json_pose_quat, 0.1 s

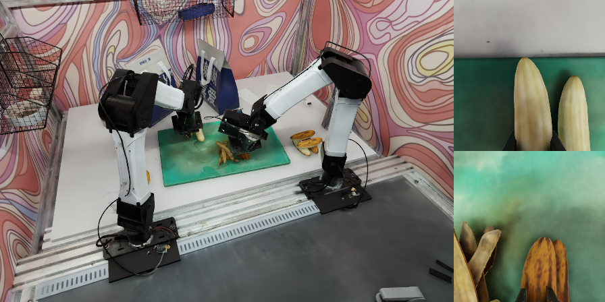R 227 -73 37, 57 -2 -82, -6 -100 -2, 17. L 373 78 49, 53 -10 -84, -10 -99 5, 24. Camera -475 210 709, 70 -23 -67, -32 -95 -1
{"right": {"position": [0.227, -0.073, 0.037], "rotation": [0.001, -0.954, 0.030, -0.299], "gripper": 0.017}, "left": {"position": [0.373, 0.078, 0.049], "rotation": [0.038, 0.959, -0.039, 0.278], "gripper": 0.024}}

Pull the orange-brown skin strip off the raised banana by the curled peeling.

{"right": {"position": [0.229, -0.075, 0.037], "rotation": [-0.014, -0.950, 0.039, -0.310], "gripper": 0.015}, "left": {"position": [0.363, 0.087, 0.029], "rotation": [0.015, 0.965, -0.040, 0.259], "gripper": 0.023}}
